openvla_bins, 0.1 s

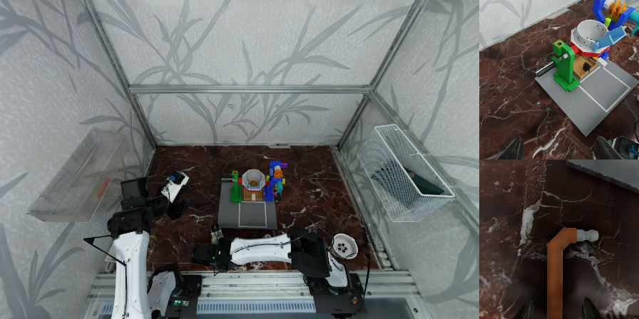R -70 384 803, -9 34 93, 95 -26 19, 40. L -185 128 695, 55 -13 83, 75 51 -41, 55. Camera 894, 0 -64 -77

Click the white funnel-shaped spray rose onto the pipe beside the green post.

128 129 130 128 129 128 108 128 128 128 128 128 128 153
